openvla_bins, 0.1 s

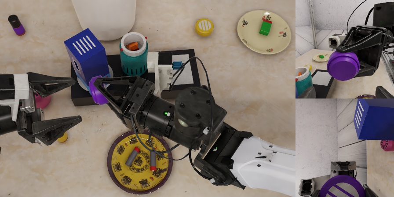R -77 -14 567, -88 -40 25, 8 40 91, 51. L -141 5 568, 96 -26 4, 26 88 -41, 71. Camera 745, 2 -42 -91

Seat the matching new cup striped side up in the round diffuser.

128 128 128 128 128 128 26 128 128 128 128 128 128 195
